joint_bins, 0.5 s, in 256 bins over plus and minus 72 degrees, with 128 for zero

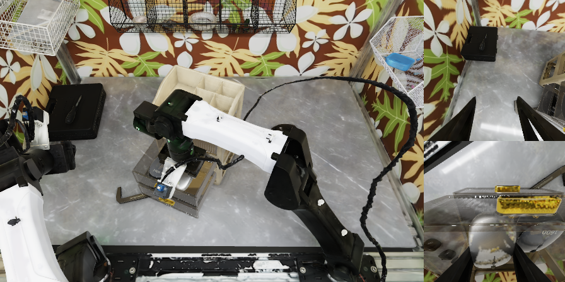R joints 61 133 134 -90 4 -95, 222 84 132, 7 -2 -100, 41 91 1, 55. L joints 34 43 46 -46 19 18, 231 391 209, 75 11 -65, 13 -99 -1, 67. Camera -149 17 761, 60 0 -80, 0 -100 0

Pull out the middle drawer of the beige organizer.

128 128 127 129 128 128 51 128 128 128 128 128 128 183
